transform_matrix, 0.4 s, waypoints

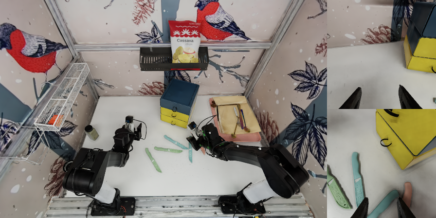R 332 -94 84, 62 47 -63, 64 -77 6, 44. L 391 222 132, 94 -22 -25, -22 -97 2, 52. Camera -125 66 884, 64 0 -77, -1 -100 0
right matrix: 0.456 0.636 0.623 0.332 0.433 -0.770 0.469 -0.094 0.777 0.056 -0.626 0.084; gripper: 0.044
left matrix: 0.250 -0.225 0.942 0.391 -0.038 -0.974 -0.222 0.222 0.968 0.020 -0.252 0.132; gripper: 0.052

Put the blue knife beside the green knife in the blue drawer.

right matrix: 0.431 0.791 0.434 0.324 0.574 -0.611 0.545 -0.039 0.697 0.014 -0.717 0.075; gripper: 0.043
left matrix: 0.251 -0.414 0.875 0.406 -0.105 -0.910 -0.400 0.165 0.962 0.009 -0.272 0.147
